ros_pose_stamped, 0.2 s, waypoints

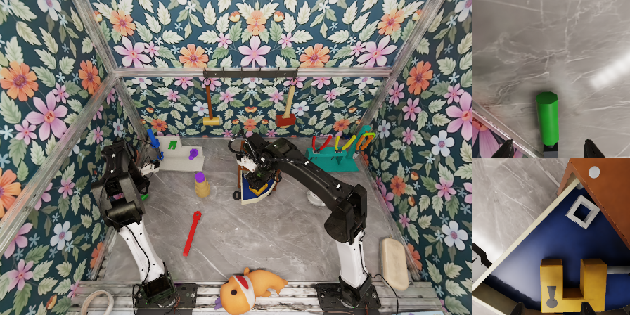R 347 -4 172, 18 18 -97, 72 -69 0, 39. L 384 480 73, 0 0 -100, -63 -78 0, 52. Camera -119 66 889, 64 1 -77, 0 -100 -1
right_pose: {position: {x: 0.3473, y: -0.0035, z: 0.1721}, orientation: {x: -0.913, y: -0.388, z: -0.119, w: 0.050}}
right_gripper: {position: 0.0394}
left_pose: {position: {x: 0.3840, y: 0.4796, z: 0.0729}, orientation: {x: -0.943, y: 0.333, z: 0.003, w: 0.002}}
left_gripper: {position: 0.0517}

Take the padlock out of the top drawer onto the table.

right_pose: {position: {x: 0.3518, y: -0.0002, z: 0.1496}, orientation: {x: -0.912, y: -0.388, z: -0.119, w: 0.050}}
right_gripper: {position: 0.0396}
left_gripper: {position: 0.0510}
